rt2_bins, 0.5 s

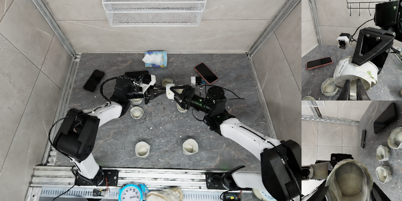R 359 -47 200, 49 85 -17, -2 -18 -98, 56. L 366 0 205, 10 -99 -3, -99 -10 5, 12. Camera 23 36 842, 42 3 -91, 2 -100 -2

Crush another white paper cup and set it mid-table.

0 133 110 129 124 127 130 110 127 160 118 130 127 126 226
